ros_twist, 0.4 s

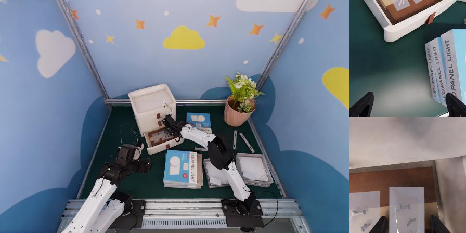R 442 75 65, 52 18 -83, 33 -95 0, 53. L 188 215 149, 49 -33 -81, -20 -94 26, 92. Camera -127 59 897, 65 -1 -76, 0 -100 1

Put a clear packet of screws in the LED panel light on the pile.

right_twist: {linear: {x: 0.000, y: 0.002, z: 0.000}, angular: {x: 0.01, y: 0.00, z: 0.00}}
right_gripper: {position: 0.013}
left_twist: {linear: {x: 0.000, y: 0.000, z: 0.000}, angular: {x: 0.00, y: 0.00, z: 0.00}}
left_gripper: {position: 0.093}
